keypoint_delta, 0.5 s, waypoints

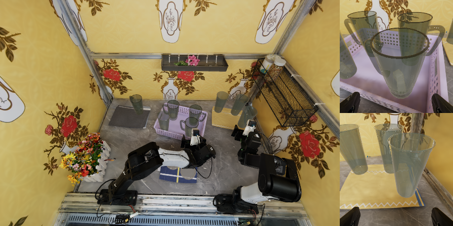R 444 754 487, 28 27 92, 96 1 -29, 89. L 123 769 442, -4 29 96, 100 5 2, 90. Camera 883, -1 78 63, 100 1 0

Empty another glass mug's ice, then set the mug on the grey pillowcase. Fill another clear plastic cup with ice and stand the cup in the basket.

R530497537511487505516485491 L513498503494488508485495495
